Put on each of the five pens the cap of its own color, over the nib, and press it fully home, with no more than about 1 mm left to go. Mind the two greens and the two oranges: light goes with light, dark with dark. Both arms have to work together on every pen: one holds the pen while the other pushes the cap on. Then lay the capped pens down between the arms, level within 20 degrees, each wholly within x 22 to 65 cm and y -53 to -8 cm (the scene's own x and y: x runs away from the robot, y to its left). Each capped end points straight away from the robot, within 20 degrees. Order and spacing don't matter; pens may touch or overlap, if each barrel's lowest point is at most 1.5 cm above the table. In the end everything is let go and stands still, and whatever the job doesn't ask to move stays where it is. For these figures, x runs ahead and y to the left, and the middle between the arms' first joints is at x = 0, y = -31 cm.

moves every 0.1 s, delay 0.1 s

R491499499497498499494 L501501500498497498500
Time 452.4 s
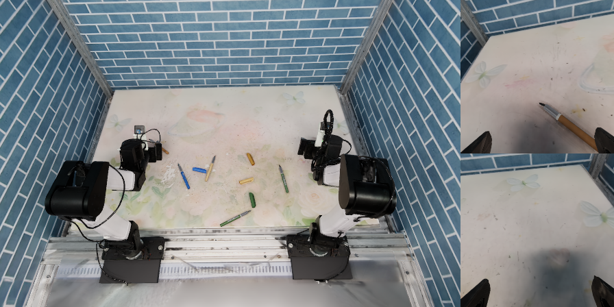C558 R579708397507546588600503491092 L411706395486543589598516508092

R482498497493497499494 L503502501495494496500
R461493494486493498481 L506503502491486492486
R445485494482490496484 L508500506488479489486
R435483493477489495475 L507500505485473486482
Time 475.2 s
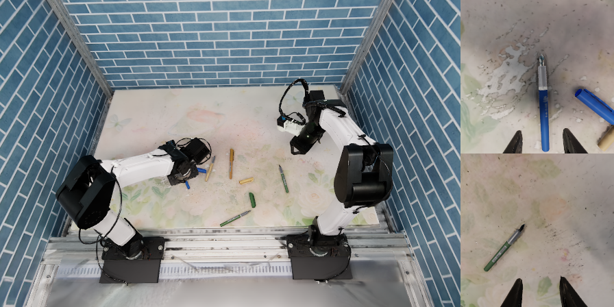C558 R556698379482597514564501577033 L451713362481591536590502543036

R500497504
hold
hold
hold
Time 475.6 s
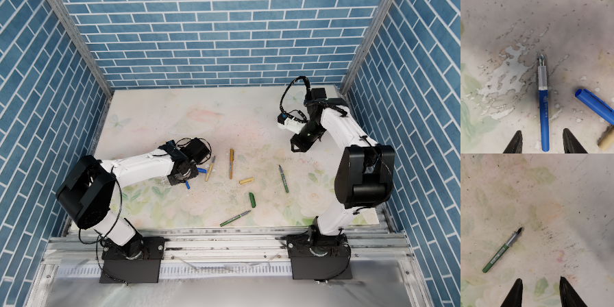C558 R556697380481597515564500577033 L451713362481591536590502543036

hold
hold
hold
R500502499
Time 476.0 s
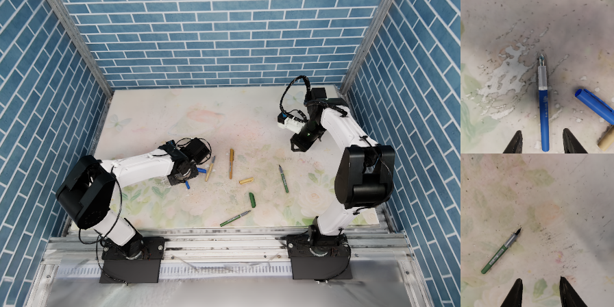C558 R556696381481597516564499577033 L451713362481591536590502543036

R500502498
R500502498
R500502498 L500511502500499500500
R500502498 L501521504500497500500
R501502499 L500530504500497500491
L499533504501497499491
L498528502501497499495
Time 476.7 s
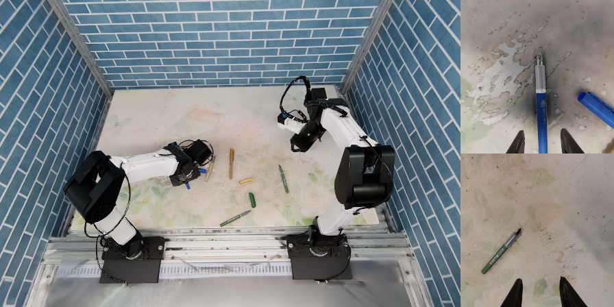C558 R556697381481597516564500577033 L451720362479592534590504544028

L499521503502498498500
L500512503502498498500
L498508501502498498500
L497506500
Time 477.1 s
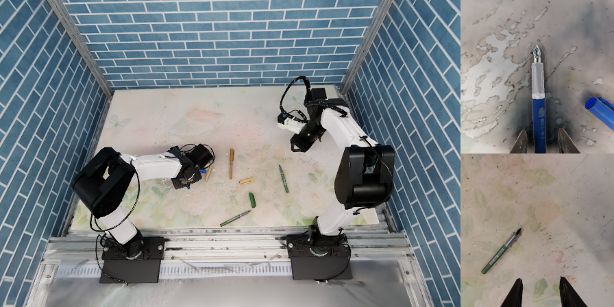C558 R556697381481597516564500577033 L452724363480592535590502544028

L495505499
L495505498
L495505497
L496504498
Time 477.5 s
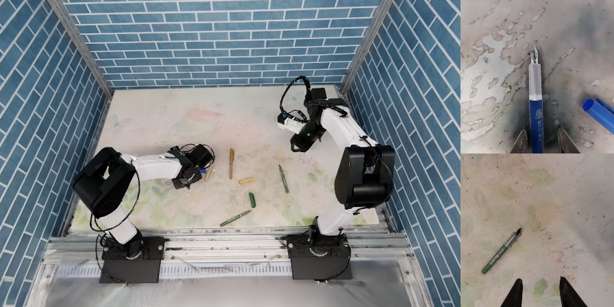C558 R556697381481597516564500577033 L452725363480591535589502545028

L497502499
hold
hold
hold
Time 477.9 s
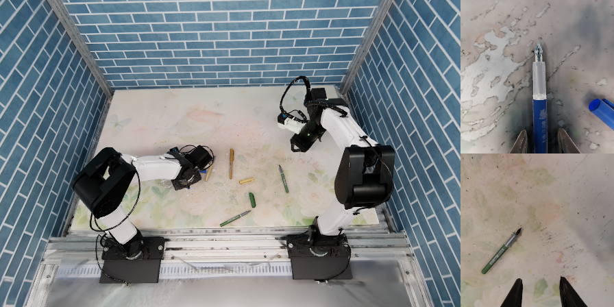C558 R556697381481597516564500577033 L451725363480591535589501545028

hold
hold
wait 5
L499500499499500501473
L499500499499500501473
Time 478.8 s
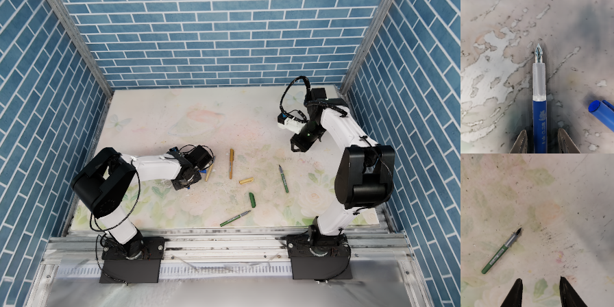C558 R556697381481597516564500577033 L451725363481591536589501546010

L499500499500500501490
L500500499500501501491
L500500499500501501491
L500500499500500501491
R491501499499499500500 L500496499499502500491
R481502498499498500500 L500492500499503500491
R461505496499495500500 L501483501499507499491
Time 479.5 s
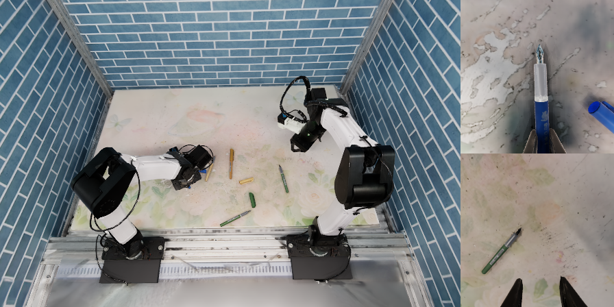C558 R555697380481597516564500577033 L451725363480591535589502546010

R443507495500492500500 L503473503500511497491
R431509495500491500500 L504463507501514494491
R428510497500492500500 L504458510501517493491
R428511499501493500505 L499460513501517495491
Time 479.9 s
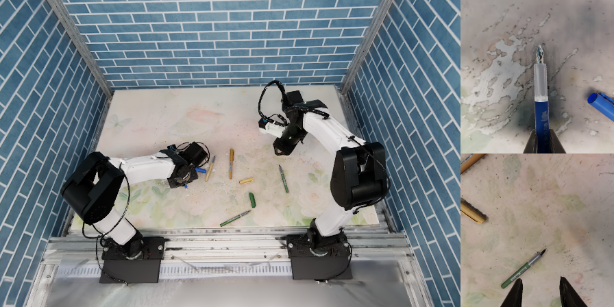C558 R535700376480597511554501584033 L449718362485593535593501538010

R427507502502494501505 L496462517501517496491
R425504506504494502500 L486465521502517498491
R423503507505494502500 L478467524503517499491
R423506506504493502500 L473467526504518499491
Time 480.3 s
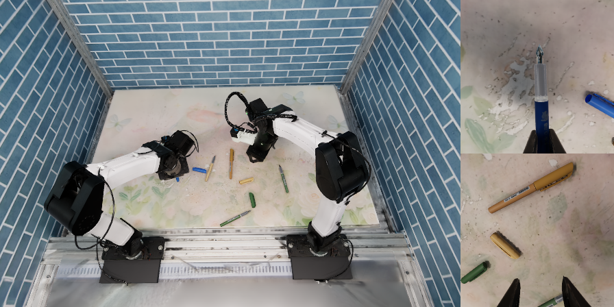C558 R512704374480598508544502590037 L441711366490594534596501528010

R423508504504493502500 L473467528505519499491
R423510503503493502500 L474466530505520499491
R423511502503492502500 L474466531506520499491
R425511501503492502500 L479467529507519499491
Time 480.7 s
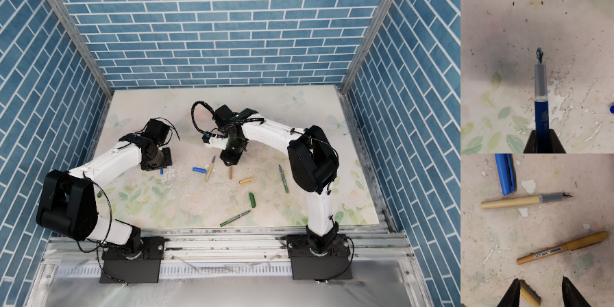C558 R485710373479598507533501594037 L427704372493594533599501516010

R430512499502492502500 L483469527507518499491
R447509498501494501500 L491473523507516499491
R462506498501496501500 L496476521507513499491
R481502498 L501481518507510499491
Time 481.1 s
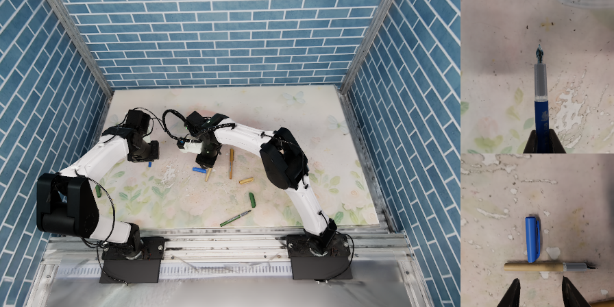C558 R469714373477597506527500596037 L421701375497594534600501506010

R490498499 L505483516507507498491
R493497499 L505485515507505498491
R493497500 L505484516507504498491
R493497500 L505484516508503498491
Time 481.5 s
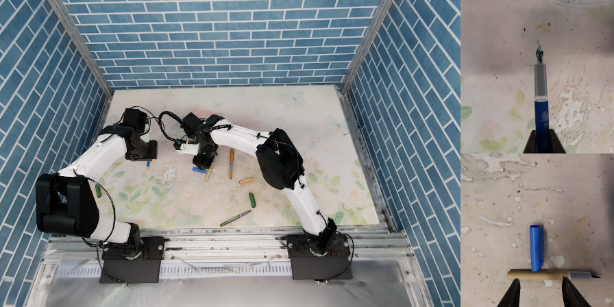C558 R469714373478597506527500596037 L421701375498594533600501502010

R492497500 L504484517508502498491
R493498500 L504486515507502498491
R495500499 L503489512506501499491
R498502499 L502493508504501499491
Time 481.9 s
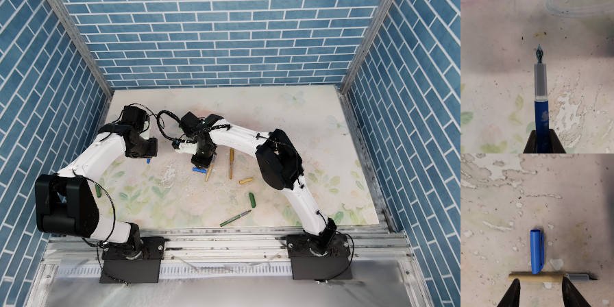C558 R467713373477597507526500597037 L422697378500593537600500501010

L501497505
L500498502
L500498502
hold
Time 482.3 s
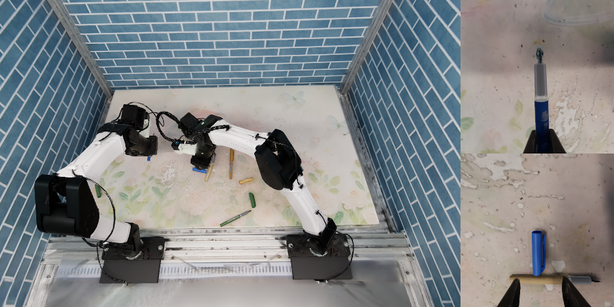C558 R467714373477597506526500597037 L422697379500592539600500500010

hold
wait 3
R498510501
R496521501
R496530501500500500495
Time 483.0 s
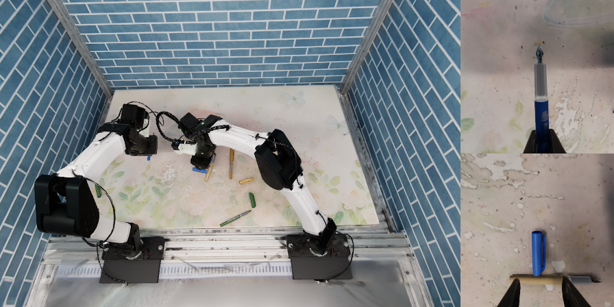C558 R466716373477597507526500596036 L422697380500592539600500500010

R497536499500500499495
R499532498
R499526498
R498516499
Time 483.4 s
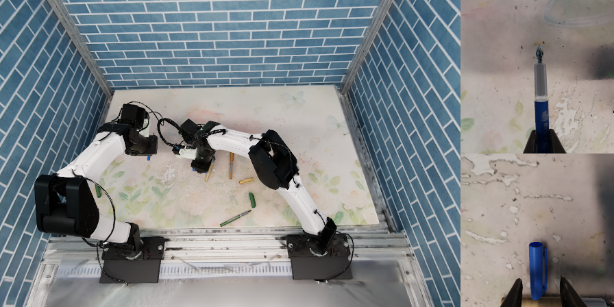C558 R466724373478597506526500596033 L422697380500592539600500500010

R499509499
R500507499
R501507497
R502507497
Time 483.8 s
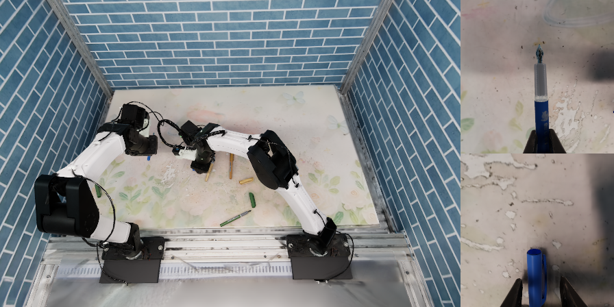C558 R465724374477597507526499596033 L422697380500592539600500500010

R502508497
R502506497
R501504498
hold
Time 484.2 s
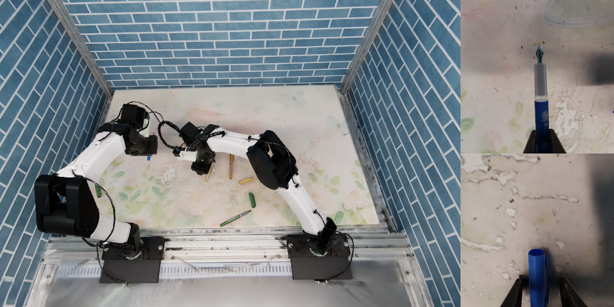C558 R465726373478597507526499596033 L422697380500592539600500500010

hold
hold
hold
R500500500500500500467
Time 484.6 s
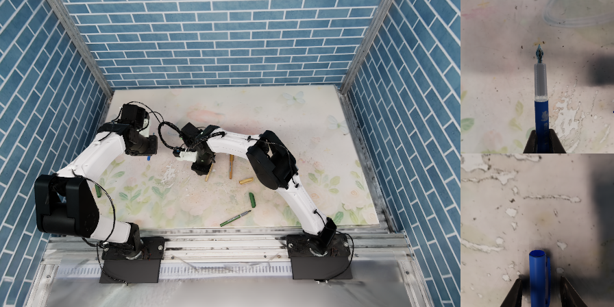C558 R465726373478597507526499596025 L422697380500592539600500500010

R501500500500500500467
R500500500500500500484
R500499500500500500484
R500499500500500500484
hold
R500489501503497501490 L504501499500501500491
R499479501506495501490 L508501499500503499491
R500465504511491503490 L516502499499507497491
